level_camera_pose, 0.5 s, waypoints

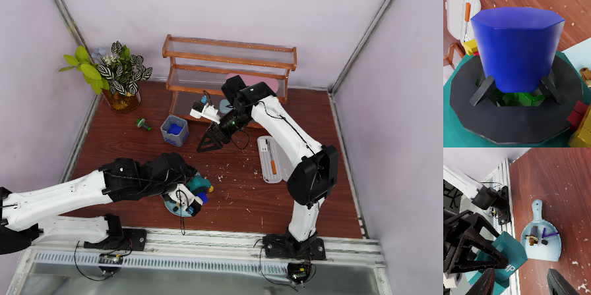R -43 628 379, -75 58 -31, 15 60 78, 49. L -90 689 293, 41 81 42, -64 59 -49, 58. Camera 883, 2 86 51, 100 -2 0
R489657345425558469515560578049 L477672323541581542436559451058

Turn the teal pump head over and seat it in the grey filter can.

R489658344425556465513565575050 L478671332513554583407536491018
